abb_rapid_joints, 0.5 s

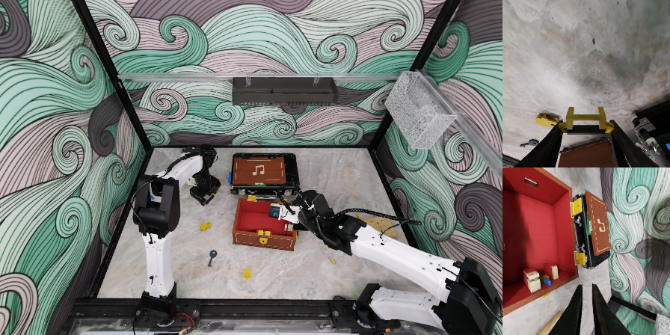R joints 45 70 45 -16 19 -53, 289 -95 180, 75 27 -60, 65 -14 75, 15. L joints -12 122 96 -65 1 -67, 397 219 61, 0 -1 -100, 82 -57 1, 62. Camera -139 40 871, 65 1 -76, 0 -100 0
T_ROB_R: MoveAbsJ [44.7,69.6,45.4,-16.3,19.2,-53.2], vmax, fine, tool0;
T_ROB_R: g_MoveTo 14.8;
T_ROB_L: MoveAbsJ [-11.8,121.8,96.4,-65.0,0.9,-66.7], vmax, fine, tool0;
T_ROB_L: g_MoveTo 62.0;

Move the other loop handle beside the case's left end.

T_ROB_R: g_MoveTo 15.5;
T_ROB_L: MoveAbsJ [-14.8,121.5,91.9,-61.3,0.7,-97.4], vmax, fine, tool0;
T_ROB_L: g_MoveTo 21.1;
